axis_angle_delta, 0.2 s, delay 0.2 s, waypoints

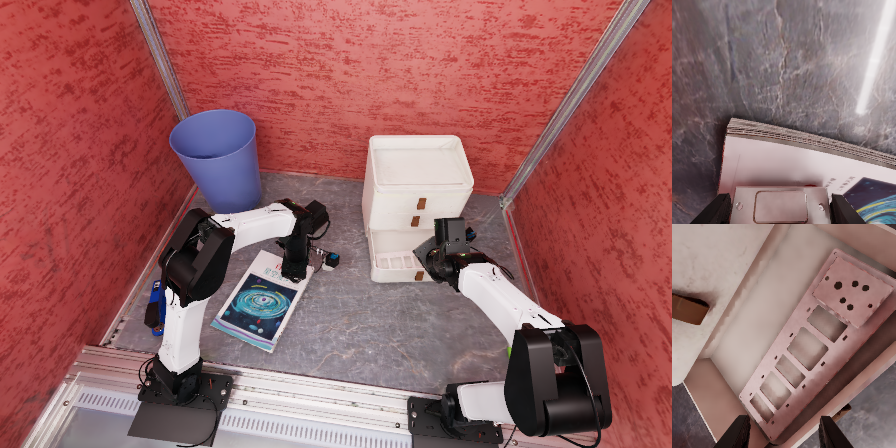R 360 -249 122, 61 5 -79, -57 -66 -48, 39. L 323 103 42, -1 4 -100, -100 -3 1, 56. Camera -114 -32 821, 62 4 -78, 10 -99 2

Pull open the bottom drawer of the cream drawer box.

right position: 3.5 -0.2 -1.4; rotation: 0.39 0.40 -0.83 21.5; gripper: 4.0
left position: 0.0 0.0 0.0; rotation: -0.17 0.13 -0.98 0.6; gripper: 1.5
